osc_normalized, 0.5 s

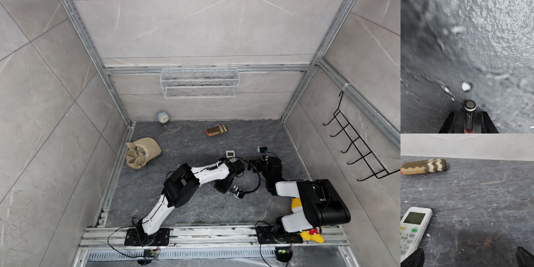R 373 -265 85, 89 14 -44, 15 -99 -1, 96. L 227 -65 13, 0 1 -100, -79 61 1, 29. Camera -105 55 907, 63 0 -78, -1 -100 -1

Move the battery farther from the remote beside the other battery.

[0.000, 0.000, 0.000, 0.000, 0.000, 0.000, -1.00, 0.006, -0.003, 0.001, 0.003, -0.003, 0.002, 1.00]
